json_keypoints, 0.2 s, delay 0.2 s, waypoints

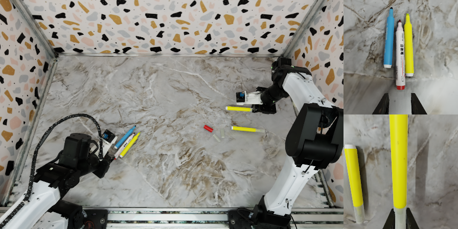R 408 -346 62, 9 17 -98, 99 -7 8, 14. L 211 214 59, 47 -32 -82, -55 -83 0, 27. Camera -27 -9 819, 47 0 -88, 0 -100 0
{"right": {"points": [397.1, -367.2, 179.4, 391.0, -345.3, 60.4, 424.9, -347.7, 63.1]}, "left": {"points": [154.3, 252.3, 157.4, 198.2, 194.2, 59.1, 224.3, 233.4, 58.9]}}

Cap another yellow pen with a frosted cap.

{"right": {"points": [384.8, -393.8, 146.5, 374.9, -373.5, 28.2, 394.9, -374.9, 28.0]}, "left": {"points": [154.7, 253.2, 157.1, 197.8, 194.7, 58.5, 224.9, 234.9, 58.4]}}
